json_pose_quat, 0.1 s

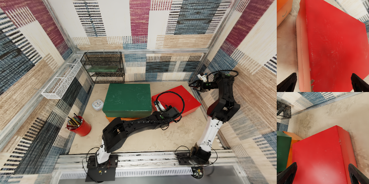R 487 -413 192, 44 66 -61, 16 -73 -67, 92. L 291 -148 143, 69 -30 -66, 21 -79 57, 93. Camera -42 57 796, 63 -1 -78, -3 -100 -1
{"right": {"position": [0.487, -0.413, 0.192], "rotation": [0.370, -0.897, 0.011, -0.242], "gripper": 0.092}, "left": {"position": [0.291, -0.148, 0.143], "rotation": [0.246, 0.886, 0.209, 0.333], "gripper": 0.093}}

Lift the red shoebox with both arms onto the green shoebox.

{"right": {"position": [0.502, -0.402, 0.158], "rotation": [0.425, -0.879, 0.033, -0.215], "gripper": 0.091}, "left": {"position": [0.293, -0.149, 0.157], "rotation": [0.321, 0.875, 0.146, 0.332]}}
